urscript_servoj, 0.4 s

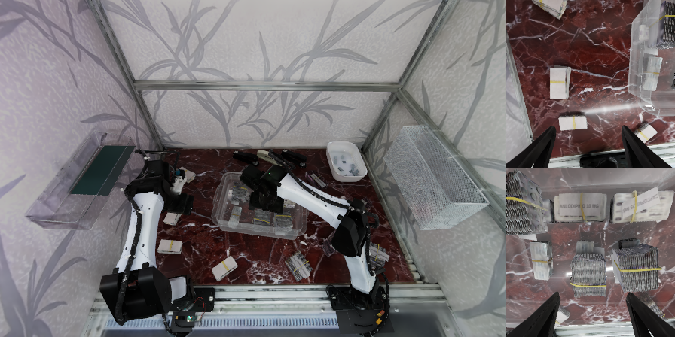R joints 51 121 115 -78 8 60, 287 20 139, 18 1 -98, -16 -99 -4, 76. L joints 10 74 72 -71 5 17, 266 334 188, 30 -4 -95, -14 -99 0, 79. Camera -120 76 883, 63 -1 -77, -1 -100 1
servoj([0.8862, 2.1105, 2.0103, -1.3596, 0.1347, 1.0521]) # right
rq_move(47) # right
servoj([0.1806, 1.2950, 1.2539, -1.2324, 0.0873, 0.2896]) # left
rq_move(39) # left

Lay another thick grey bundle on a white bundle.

servoj([0.9096, 2.1445, 1.9579, -1.3196, 0.1138, 1.0683]) # right
rq_move(48) # right
rq_move(37) # left
